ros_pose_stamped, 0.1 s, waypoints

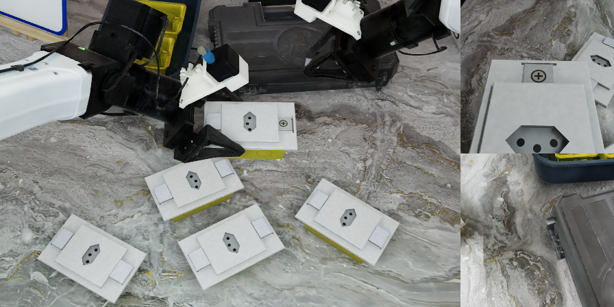R 421 -124 156, 14 72 -68, 98 -22 -3, 26. L 320 -9 142, -2 -86 -51, -100 1 1, 77. Camera -110 3 746, 54 -1 -84, -1 -100 1
right_pose: {position: {x: 0.4206, y: -0.1244, z: 0.1556}, orientation: {x: -0.719, y: -0.568, z: -0.305, w: 0.261}}
right_gripper: {position: 0.0259}
left_pose: {position: {x: 0.3205, y: -0.0091, z: 0.1417}, orientation: {x: 0.610, y: -0.617, z: 0.347, w: 0.356}}
left_gripper: {position: 0.0771}

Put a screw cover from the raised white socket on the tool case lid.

right_pose: {position: {x: 0.4522, y: -0.1326, z: 0.1482}, orientation: {x: -0.727, y: -0.552, z: -0.319, w: 0.256}}
right_gripper: {position: 0.0000}
left_pose: {position: {x: 0.3210, y: -0.0094, z: 0.1422}, orientation: {x: 0.615, y: -0.615, z: 0.345, w: 0.354}}
left_gripper: {position: 0.0363}
